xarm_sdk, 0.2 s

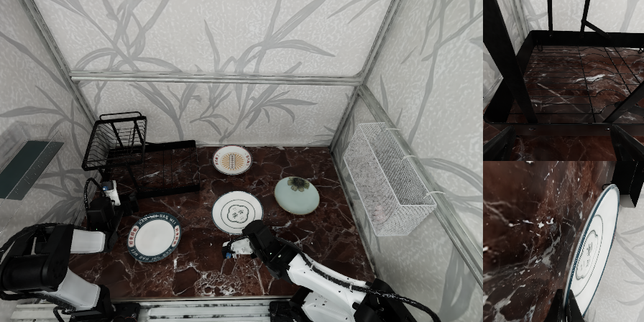R 240 -138 96, 70 30 -65, 60 25 76, 5. L 386 348 90, 92 15 -37, 18 -98 4, 95. Camera -136 -85 902, 66 -3 -75, -2 -100 3
right.set_servo_cartesian([239.8, -138.1, 95.9, 130.3, 0.1, 113.1])
right.set_gripper_position(44)
left.set_servo_cartesian([385.5, 347.8, 90.0, 173.9, -68.1, 15.8])
left.set_gripper_position(850)

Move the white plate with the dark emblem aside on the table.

right.set_servo_cartesian([249.6, -105.8, 115.4, 123.4, 1.4, 132.9])
right.set_gripper_position(0)
left.set_servo_cartesian([385.5, 347.9, 90.1, 173.9, -68.1, 15.8])
